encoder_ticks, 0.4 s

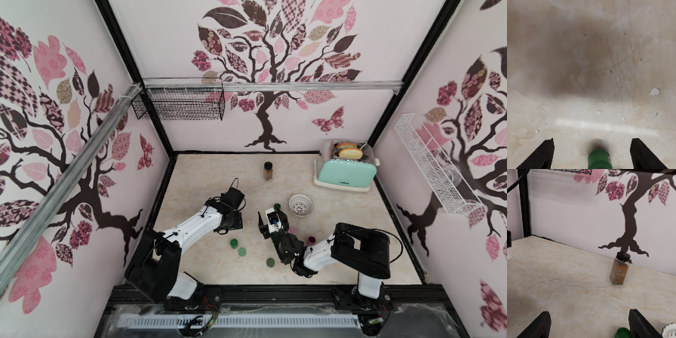R joints 67 108 34 75 48 -10, 273 26 158, 94 33 1, 32 -93 16, 66. L joints -28 83 51 -44 -8 -36, 260 188 72, 28 2 -96, 13 -99 2, 65. Camera -124 72 885, 65 1 -76, 0 -100 -2
2816,3274,2432,2904,2595,1935,66,1735,2994,2628,1546,1962,1637,65

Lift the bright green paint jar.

2821,3279,2444,2916,2611,1918,64,1690,3065,2704,1372,2065,1540,65
